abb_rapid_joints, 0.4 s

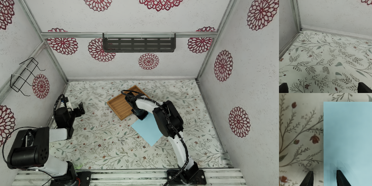R joints 36 130 97 -54 13 82, 381 -76 9, 21 -16 -97, -71 -70 -4, 33. L joints 8 89 24 47 -2 -6, 399 363 121, 94 15 -29, 18 -98 9, 92. Camera -134 -55 875, 64 -1 -77, -1 -100 0
T_ROB_R: MoveAbsJ [36.3,129.8,96.7,-54.2,13.5,81.9], vmax, fine, tool0;
T_ROB_R: g_MoveTo 33.3;
T_ROB_L: MoveAbsJ [8.0,88.9,24.4,46.7,-1.5,-5.6], vmax, fine, tool0;
T_ROB_L: g_MoveTo 92.2;

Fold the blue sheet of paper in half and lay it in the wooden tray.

T_ROB_R: MoveAbsJ [36.3,129.8,96.3,-53.7,13.5,81.9], vmax, fine, tool0;
T_ROB_R: g_MoveTo 29.2;
